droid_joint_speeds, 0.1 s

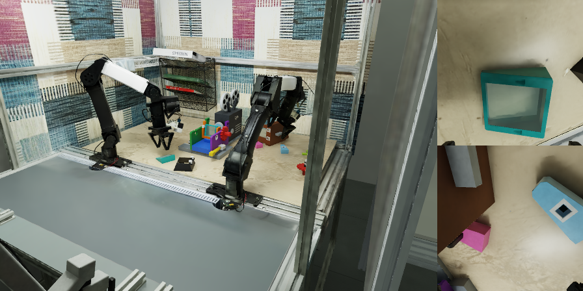R joints -6 132 127 -82 -20 18, 462 -302 104, 6 33 -94, -41 -85 -33, 93. L joints -51 78 49 -56 7 -27, 131 112 65, -6 -16 -99, -40 -90 17, 77. Camera -864 -705 576, 82 44 -37, 47 -88 0

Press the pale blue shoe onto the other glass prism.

[0.03, 0.23, 0.36, -0.07, 0.32, 0.60, 0.00, -0.01, 0.00, 0.01, -0.01, 0.00, -0.01, 0.17]
